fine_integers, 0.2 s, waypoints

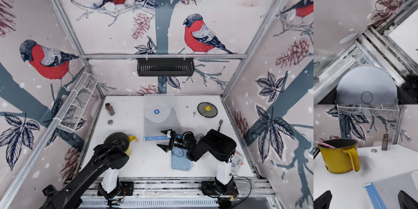R 263 37 114, 28 96 -2, 96 -28 -1, 90. L -72 486 157, 28 49 -83, 75 -65 -13, 74. Camera -98 64 897, 64 0 -77, -1 -100 0
26315,3664,11359,-14364,-10592,-13981,9044,-7241,48563,15654,-24840,-10741,-6651,7375

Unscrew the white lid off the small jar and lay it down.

26328,3634,11378,-14348,-10554,-13930,9074,1753,47515,17654,-26336,-4870,-8212,3263
